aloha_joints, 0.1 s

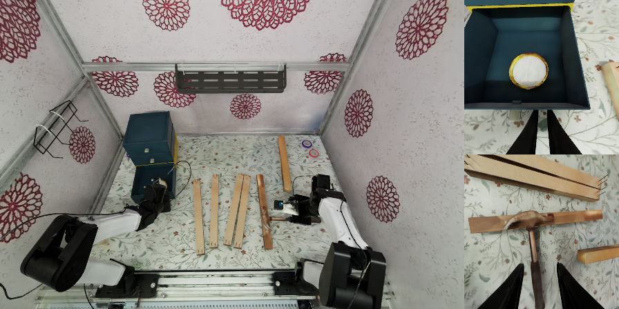R joints -14 71 42 -51 -27 -97, 229 -282 96, 26 39 -89, 97 -11 23, 50. L joints -19 83 27 4 -19 -20, 320 247 43, 67 10 -74, 12 -99 -2, 12. Camera -111 -55 872, 64 -1 -77, -1 -100 0
[-0.334, 1.446, 0.469, 0.078, -0.324, -0.342, 0.13, -0.242, 1.241, 0.735, -0.896, -0.468, -1.695, 0.54]

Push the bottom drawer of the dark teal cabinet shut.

[-0.285, 1.596, 0.504, 0.399, -0.336, -0.259, 0.12, -0.242, 1.241, 0.735, -0.896, -0.468, -1.695, 0.53]
